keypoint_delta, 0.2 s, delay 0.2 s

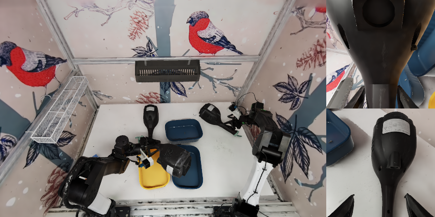R 426 784 600, -59 66 47, 62 -1 79, 72. L -27 703 373, 98 2 19, 2 97 -24, 44. Camera 896, 0 74 67, 100 0 0

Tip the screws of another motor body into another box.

R500500500497500496503500504 L500511493503459480506546464
